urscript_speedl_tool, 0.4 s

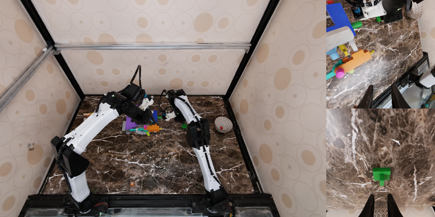R 133 820 567, 31 95 0, 7 -3 100, 21. L -54 633 429, 57 82 9, 79 -51 -34, 27. Camera 888, 1 77 64, 100 -1 0

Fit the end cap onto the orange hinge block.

speedl(in_tool([-0.005, 0.000, 0.038, 0.03, 0.07, -0.03]), a=5) # right
rq_move(198) # right
speedl(in_tool([0.000, 0.000, 0.000, 0.00, 0.00, 0.00]), a=5) # left
rq_move(183) # left
